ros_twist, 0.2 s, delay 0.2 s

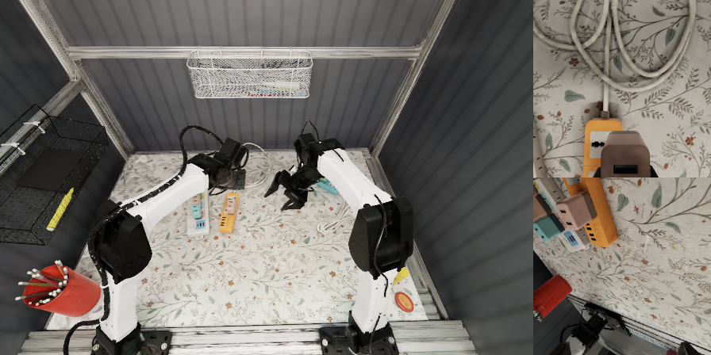R 353 -95 183, -10 64 -76, -35 -74 -57, 67. L 461 46 148, 54 -7 -84, -11 -99 1, 25. Camera -52 -61 793, 63 -1 -77, -2 -100 0

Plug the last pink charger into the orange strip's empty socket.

right_twist: {linear: {x: -0.002, y: -0.002, z: 0.010}, angular: {x: 0.01, y: -0.03, z: 0.01}}
right_gripper: {position: 0.068}
left_twist: {linear: {x: -0.002, y: 0.001, z: -0.004}, angular: {x: 0.01, y: -0.01, z: 0.00}}
left_gripper: {position: 0.010}
